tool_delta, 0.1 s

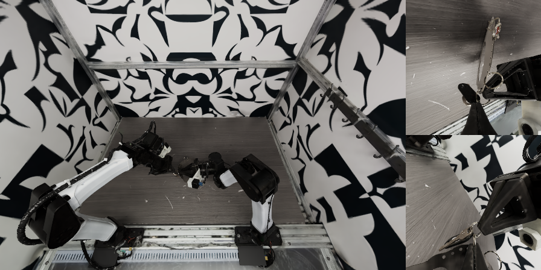R -101 678 310, -100 6 -7, -9 -87 48, 2. L -140 658 306, 51 86 6, 86 -51 0, 1. Camera 802, 1 78 63, 100 -1 0

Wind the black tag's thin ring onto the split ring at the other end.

R492484495502495527498 L506499503509524509499
